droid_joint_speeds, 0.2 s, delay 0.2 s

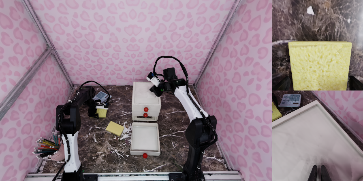R joints 13 113 112 -49 -25 -32, 489 -126 238, 46 55 -70, 79 -61 3, 8. L joints 1 132 106 -63 13 91, 449 274 19, 0 -22 -98, -100 0 0, 89. Camera -78 -12 896, 65 -1 -76, -1 -100 0

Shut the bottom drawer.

[0.00, 0.00, 0.00, 0.00, 0.00, 0.00, 0.92, 0.00, -0.10, 0.35, -0.48, 0.00, 0.01, 0.03]
